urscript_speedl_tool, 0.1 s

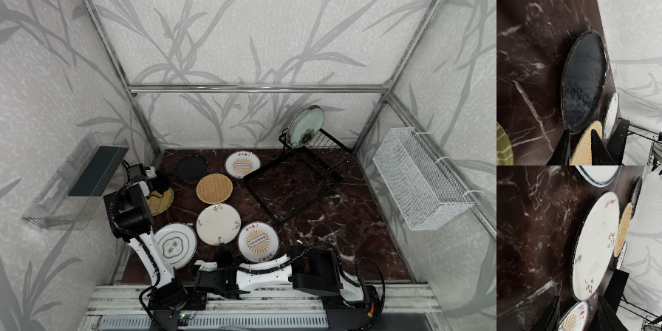R -98 846 272, -19 55 81, -16 -83 53, 36. L -363 825 608, 42 54 73, 36 -83 41, 19. Camera 897, 0 77 64, 100 0 0

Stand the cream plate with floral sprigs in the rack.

speedl(in_tool([-0.009, 0.009, 0.083, 0.14, 0.04, -0.05]), a=5) # right
rq_move(159) # right
speedl(in_tool([0.000, 0.000, 0.000, 0.00, 0.00, 0.00]), a=5) # left
rq_move(206) # left
